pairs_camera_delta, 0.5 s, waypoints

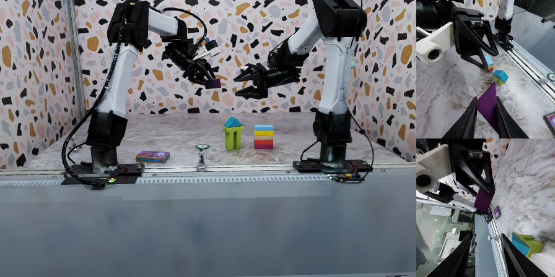R 98 -168 1113, -96 26 -13, 13 79 60, 50. L 16 -185 1151, 75 65 -15, -41 28 -87, 29. Camera 347, 0 -96 -28

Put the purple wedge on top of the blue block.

R: position x=-7 y=-30 z=+9 rotation rx=-18.8 ry=+11.8 rz=+2.9 grip=+1 | L: position x=+0 y=-3 z=-17 rotation rx=-2.7 ry=+3.5 rz=-0.7 grip=-29
